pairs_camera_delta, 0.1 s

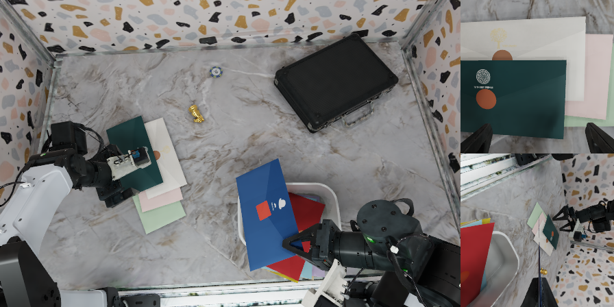R 108 166 575, -82 10 57, -53 -52 -67, 1. L -255 58 800, 36 12 93, 40 88 -26, 86. Camera 828, 0 -38 -93

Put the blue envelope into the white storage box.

R: position x=+64 y=+42 z=+0 rotation rx=-3.2 ry=+7.4 rz=+4.4 grip=-1 | L: position x=+0 y=+0 z=+0 grip=+1
